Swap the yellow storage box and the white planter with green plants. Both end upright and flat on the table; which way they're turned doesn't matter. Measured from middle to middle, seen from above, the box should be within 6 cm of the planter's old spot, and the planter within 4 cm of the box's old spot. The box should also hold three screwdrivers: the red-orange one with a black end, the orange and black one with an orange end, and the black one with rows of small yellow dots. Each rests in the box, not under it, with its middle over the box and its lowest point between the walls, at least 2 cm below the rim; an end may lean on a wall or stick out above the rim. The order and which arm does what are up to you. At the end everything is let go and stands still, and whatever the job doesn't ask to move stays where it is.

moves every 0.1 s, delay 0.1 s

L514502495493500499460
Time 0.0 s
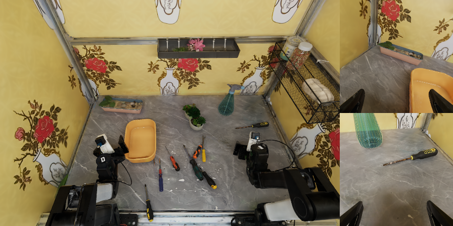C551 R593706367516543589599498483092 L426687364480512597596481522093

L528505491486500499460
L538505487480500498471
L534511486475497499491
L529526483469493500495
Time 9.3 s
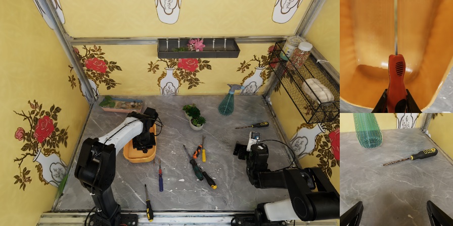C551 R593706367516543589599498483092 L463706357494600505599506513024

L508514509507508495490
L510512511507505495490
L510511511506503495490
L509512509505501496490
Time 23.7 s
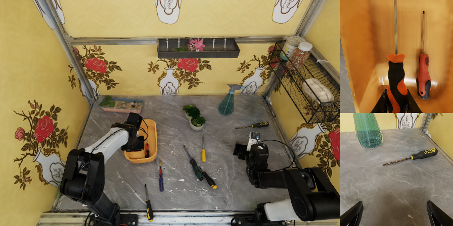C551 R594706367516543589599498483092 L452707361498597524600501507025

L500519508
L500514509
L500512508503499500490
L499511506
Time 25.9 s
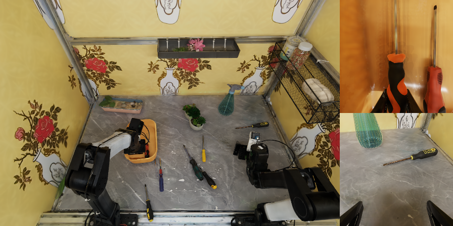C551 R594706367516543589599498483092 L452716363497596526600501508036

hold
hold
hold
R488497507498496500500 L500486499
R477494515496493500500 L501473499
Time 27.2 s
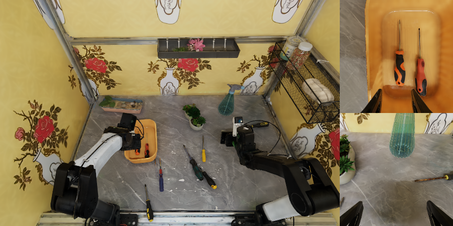C551 R572698383497552585600498505092 L448699361500592540599495510042

R461499518490486498500 L484483519526503496500
R461498517490486498500 L483481525528501498500
R461497518491485498500 L485480528527501499500
R460497517491485498500 L487479528525501500500
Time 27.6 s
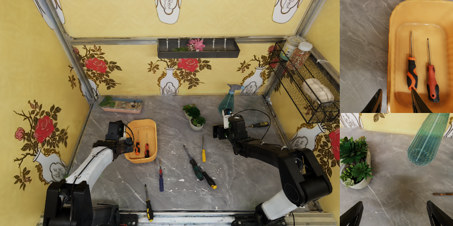C551 R559695392486558580598498519092 L439699363500581558599491513042

R460498517491485498500 L494478524520502500500
R462498515491485498500 L500479519515503500500
R472501509492488498500 L505480514511504500500
R475502506493490498500 L505483510508504500500
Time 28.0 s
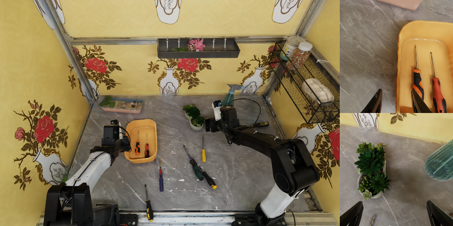C551 R550693398477562575595499530092 L437697367499575566599490513042

R477503505493491498500 L505485507507504500500
R476501507494490498500 L505486506506504500500
R478500506495491499500 L505488506505504500500
R485502502496493499500 L504493504503503500500
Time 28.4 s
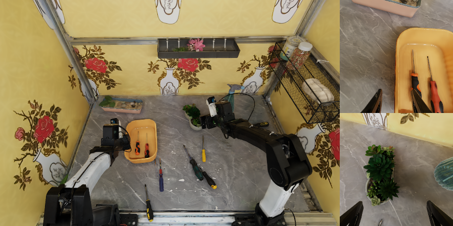C551 R545692401474565571593499536092 L438695368500572569599490511042

R487503501496494499500 L503497502
R487503501496494499500 L502498501
R485501503497494499500
R485499503497494499500
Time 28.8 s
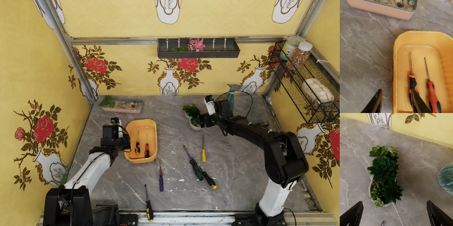C551 R543692402472567569592499539092 L438694368501572570599490509042

R485500503497494499500
R486500503497494499500
R488502501498495500500
R490503500498496500500
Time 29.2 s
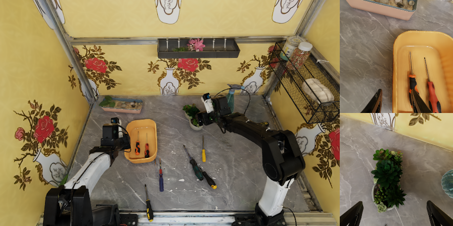C551 R541691404470567567591499541092 L438694368501572570599490509042

R492503499498496500500
R493503499498497500500
R493502499498497500500
R493501500499497500500
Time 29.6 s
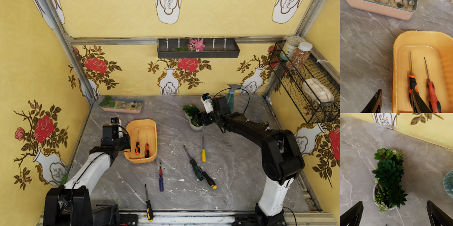C551 R540691404469568566591500542092 L438694368501572570599490509042

R494501500
R496502499
R498501499
hold
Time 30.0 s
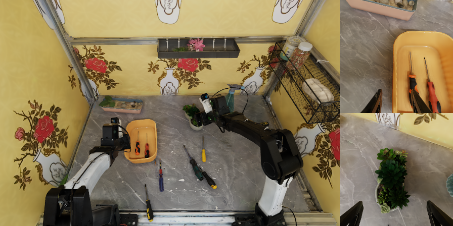C551 R539692403468569565590500544092 L438694368501572570599490509042

hold
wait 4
R492505510 L499512506
R484510520500499500500 L499523512
R481520526 L500535516
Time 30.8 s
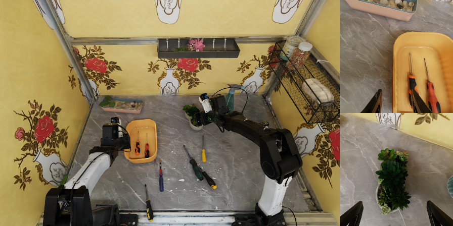C551 R536692406467568565589500545092 L438695370501571570599489509042

R483528524 L502543514
R489533519 L502541510
R492531518 L502533508
R495518514503501501500 L501520507
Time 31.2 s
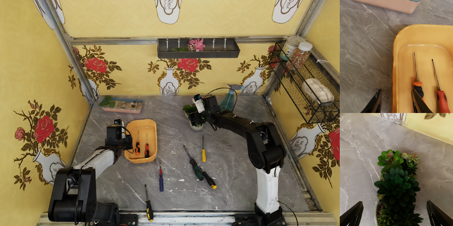C551 R531705411467572562589500546092 L438706374501573569599490509042

R496511514504501501500 L501513504
R496507514505501501500 L501510500
R497503513505502502500 L501512497
R498508511504502501500 L501514495
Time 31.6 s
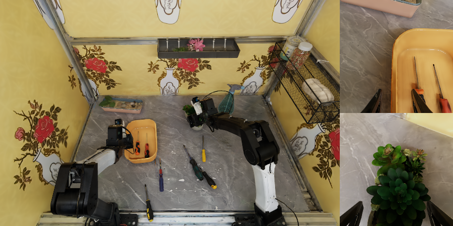C551 R530710414467571562589500547092 L438705376501570572599489509042

R498509510503502501500 L501515494
R498509510503501501500 L501514494
R499506508503501501500 L500508496
R499505508503502501500 L500502499
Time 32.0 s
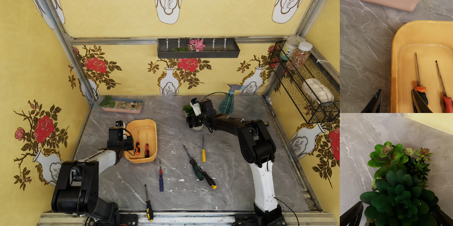C551 R530714415467571563588500547092 L439709374502572570599489509042

R499503508503502501500
R499505508503502501500
R499507507
R500507507
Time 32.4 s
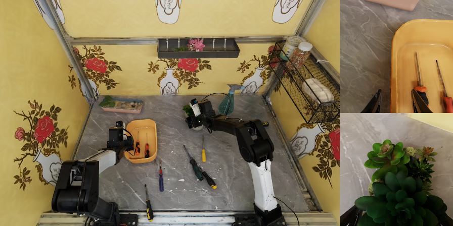C551 R529716416467570563588500547092 L439709375502571570599489509042

R500503506
R500500506
R500497506
R501497506
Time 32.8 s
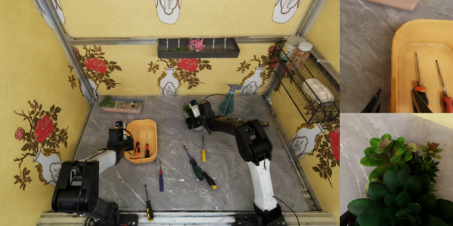C551 R529717417467570563588500547092 L439709375502571570599489509042

R501498505
R501499504
R501500503
R502500502
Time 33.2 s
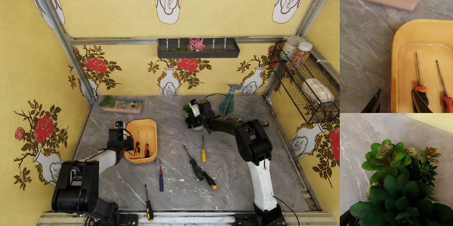C551 R529716417466569564589500546092 L439709375501571570599489509042

R502501501
hold
hold
hold
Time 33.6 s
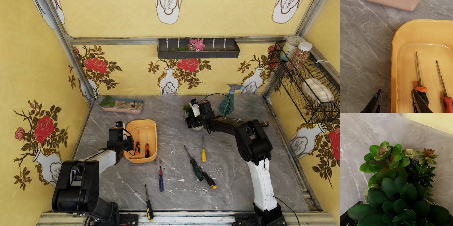C551 R529716418467568565589500546092 L439709375501571570599489509042

hold
hold
hold
R500502499
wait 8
R501501499499500499460 L500500500500500500460
R501501499499500499460 L500500500500500500460
R500501499499499500460 L500500500500500500480
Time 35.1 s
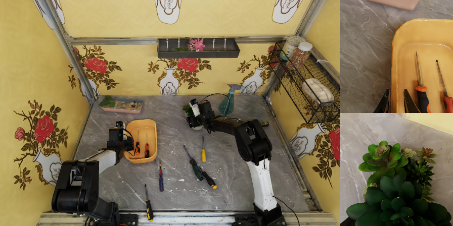C551 R529716418467568565589500545068 L439709374502572570599488510003

R500501499499499500460
R500501499499499500460
R501501499499500499460
R502486497 L500486500
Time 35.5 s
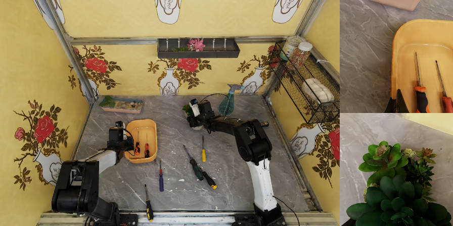C551 R529716418467568565589500545068 L439709374502572570599488510003

R503472495 L500472500
R504458493 L500459500
R505444491 L500448504
R503432490 L496442513505497499498
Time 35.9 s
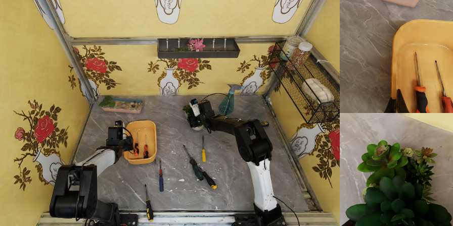C551 R530716415469573562589500545067 L438704372500575566599491510003

R499420493505499502490 L492443519506494499498
R495423501509499504490 L493459515505494498498
R493428508512499505490 L496473510504495498498
R480431503513498506490 L490475513504494497498
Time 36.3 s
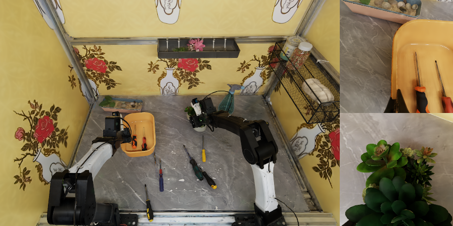C551 R532710411471577556589500545067 L437694375497575566599493512003

R469434494512497506490 L484466522505491497498
R458434487513496506490 L477457534507489497498
R465434493514497507490 L481462531508491497498
R466435493514499507490 L479468528506491497498
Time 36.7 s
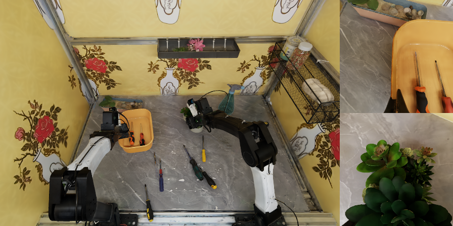C551 R522707405469578554586500550067 L432687381493574567598493518003

R469440492513500507490 L477474526504490497498
R467443489512501506490 L473472532504489497498
R463445486511500507490 L469471538506488497498
R458444483511499507490 L468473539507487498498
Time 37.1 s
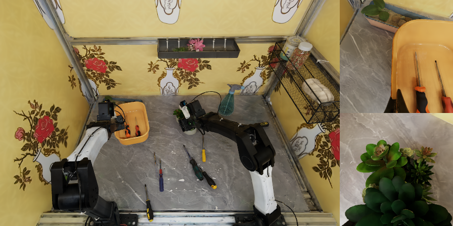C551 R513706399468578554585498552067 L426683388488575565596493526003

R458443484511500508490 L468478539507486498498
R459442486512501509490 L468482539506486498498
R459441489512501509490 L467484539506486498498
R458440492512500510490 L466484540507485498498
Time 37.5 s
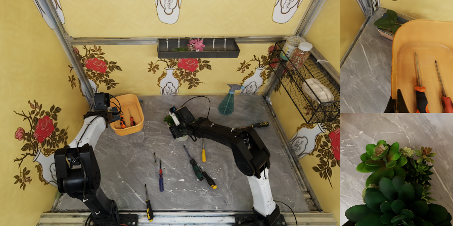C551 R501706389467579552583498556067 L417682398480575563593494536003

R455443494512500510490 L468484536507486498498
R455451494511500510490 L471484532507487498498
R454461493510500508490 L479484522507490498498
R454471492508499507490 L486484515507493498498
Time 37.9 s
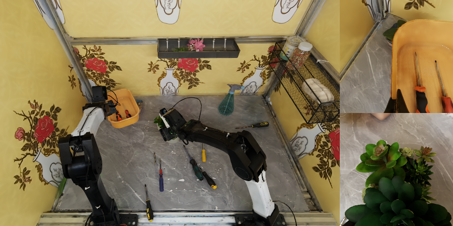C551 R488699384462575554581498559067 L410683407474575561589494545003

R455479492507499506490 L491484510507495498498
R456480491506499506490 L493483510507496498498
R456477492507500507490 L493482511508496499498
R454474492507499508490 L493482511508496499498
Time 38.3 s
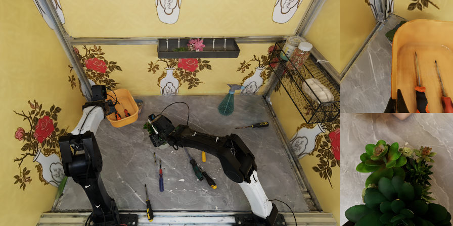C551 R475704377461576552578497563066 L409683406473575560588494547003

R454474493507499508490 L493484510507497499498
R454476493507499508490 L494488508506497499498
R463488499507500508490 L497493506504499500499
R473496504506501507490 L500497504
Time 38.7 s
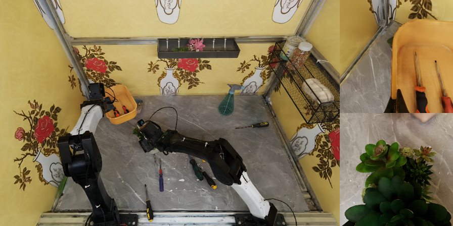C551 R463707372458575550574497567066 L407679408472572563586491549003

R483493509506502507490 L501500502
R485489515507503509490
R484481517509503511490
R486485516508503510490
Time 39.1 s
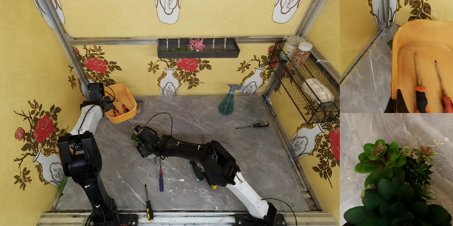C551 R461715371458576550574497567066 L407679409472572564586490549003

R488488515507503509490
R490489513506503508490
R492491511505502507490
R493494510505502506490
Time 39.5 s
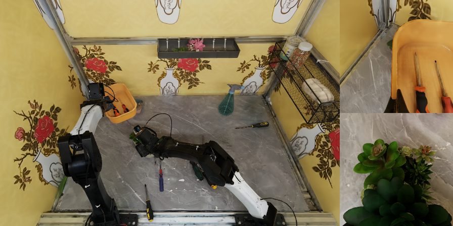C551 R459716372456574551574498567066 L407679409472571564586490549003

R494496510505502506490
R494499509504502505490
R495502509504502504490
R496502508503502503490
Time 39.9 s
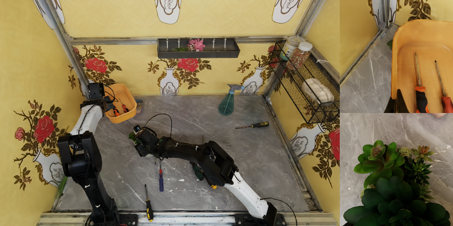C551 R458716373454572553575498567065 L407679409472571564586490549003

R498502507502502503490
R498502506502502502490
R498502505502502502490
R498502505502502502490
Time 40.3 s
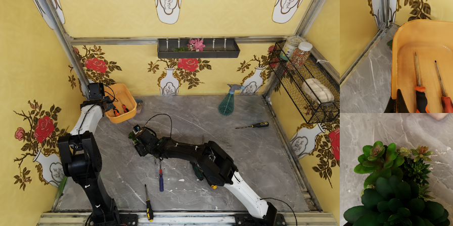C551 R457716374454571553575498566065 L407679409472571564587490549003

R499502505502502502490
R499502504
R501500502
hold
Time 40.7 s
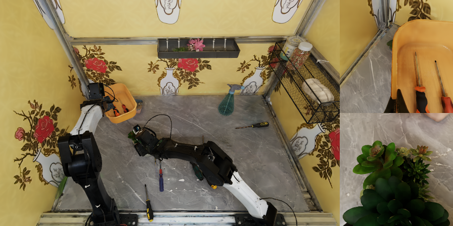C551 R457716374453570554575499566065 L407679409472571564587490549003

hold
hold
hold
hold
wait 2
